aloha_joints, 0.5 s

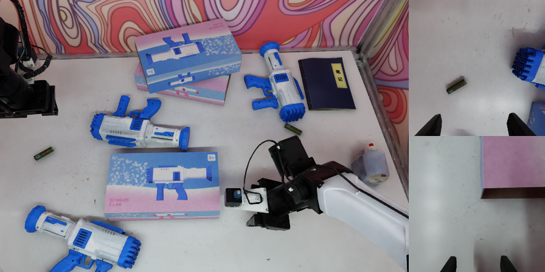R joints 21 88 45 -36 -26 -66, 232 -138 50, 0 48 -88, 100 -2 -1, 41. L joints 3 119 112 -71 1 0, 446 335 157, 20 1 -98, 8 -100 0, 65. Camera 20 -17 795, 49 -3 -87, -3 -100 2
[0.060, 2.072, 1.958, -1.247, 0.010, 0.000, 0.70, 0.372, 1.540, 0.791, -0.627, -0.462, -1.149, 0.44]

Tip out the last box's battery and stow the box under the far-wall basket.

[0.060, 2.072, 1.958, -1.247, 0.010, 0.000, 0.70, 0.397, 1.619, 0.800, -0.542, -0.501, -1.135, 0.43]
